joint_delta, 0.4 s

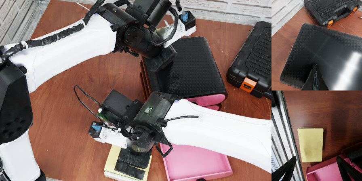R joints 70 108 84 -55 0 -15, 137 69 95, 6 17 -98, 100 -9 4, 92. L joints -33 101 88 -40 12 16, 368 16 201, 37 -50 -79, -80 -60 0, 0. Camera -101 24 766, 53 9 -84, 18 -98 1

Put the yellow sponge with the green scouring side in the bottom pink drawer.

R508526513495484518501 L498508498489496501500
